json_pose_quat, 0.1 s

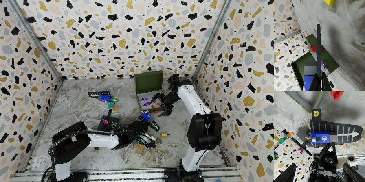R 319 -174 191, -2 60 -80, -66 -61 -44, 84. L 274 -126 95, 66 -59 -48, -13 53 -84, 5. Camera -119 -55 884, 64 -2 -77, -3 -100 0
{"right": {"position": [0.319, -0.174, 0.191], "rotation": [0.293, -0.888, 0.333, 0.122], "gripper": 0.084}, "left": {"position": [0.274, -0.126, 0.095], "rotation": [0.280, -0.222, 0.830, -0.428], "gripper": 0.005}}

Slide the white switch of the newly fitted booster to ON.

{"right": {"position": [0.321, -0.172, 0.179], "rotation": [0.285, -0.906, 0.297, 0.095]}, "left": {"position": [0.272, -0.127, 0.114], "rotation": [0.282, -0.211, 0.816, -0.458], "gripper": 0.000}}
